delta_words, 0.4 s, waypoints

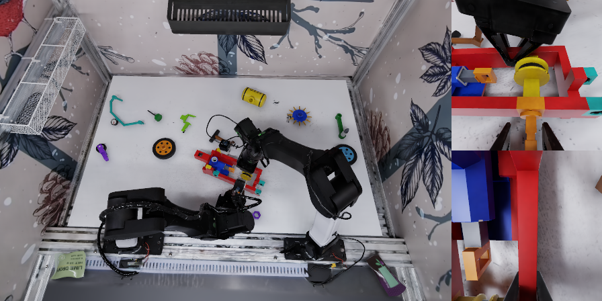R 55 875 385, -24 96 10, 42 1 91, 13. L 34 872 279, 31 49 81, 92 6 -39, 30. Camera 908, -1 89 45, 100 1 0

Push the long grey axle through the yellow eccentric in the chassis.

R right 0 tipaway 0 open 13 L left 8 up 11 near 25 tipnear 1 cw 1 open 1
